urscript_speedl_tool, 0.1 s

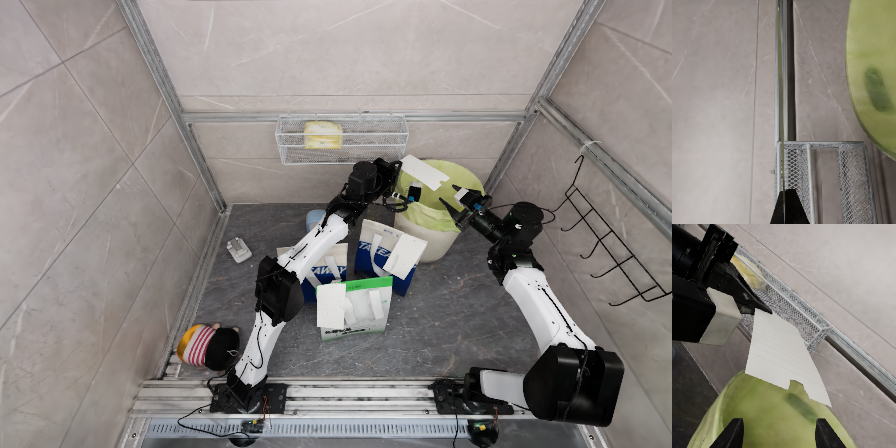R 302 504 532, -57 -6 82, 67 -61 43, 44. L 178 489 645, 66 -4 75, 2 100 3, 0. Camera 887, 0 76 65, 100 1 0

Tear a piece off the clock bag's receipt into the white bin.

speedl(in_tool([0.000, 0.000, 0.000, 0.00, 0.00, 0.00]), a=5) # right
rq_move(143) # right
speedl(in_tool([0.000, 0.005, 0.001, 0.00, 0.00, 0.00]), a=5) # left
rq_move(255) # left
